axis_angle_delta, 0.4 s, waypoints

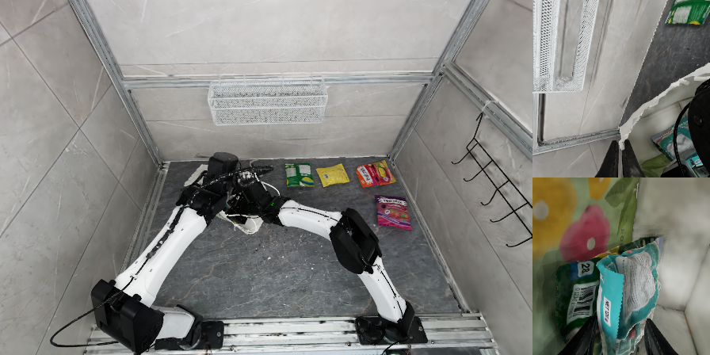R 381 209 133, 33 76 -55, 94 -34 9, 44. L 400 174 330, 87 -4 -49, -48 -32 -82, 3. Camera -112 70 903, 64 -1 -77, -2 -100 -1

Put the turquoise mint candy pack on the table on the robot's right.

right position: 2.0 -0.9 -0.5; rotation: -0.10 -0.54 -0.83 12.3; gripper: 4.4
left position: 0.0 -0.1 0.0; rotation: -0.83 -0.05 -0.56 0.5; gripper: 0.0
